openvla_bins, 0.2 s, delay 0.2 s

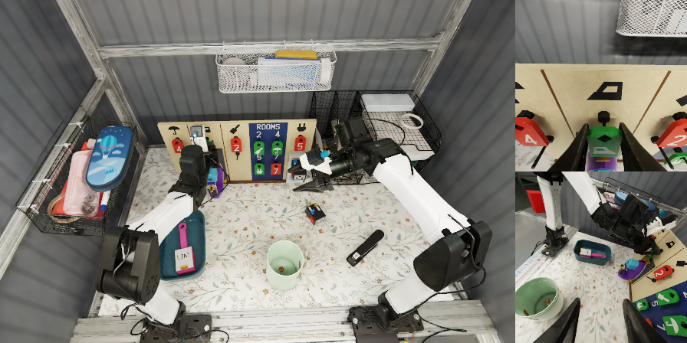R 101 22 705, -91 31 27, -19 -90 40, 51. L -174 -93 878, -2 -66 75, 100 -3 0, 35. Camera 900, -2 -61 -79

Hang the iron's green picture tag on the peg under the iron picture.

127 125 136 127 146 133 147 128 127 129 128 128 128 0
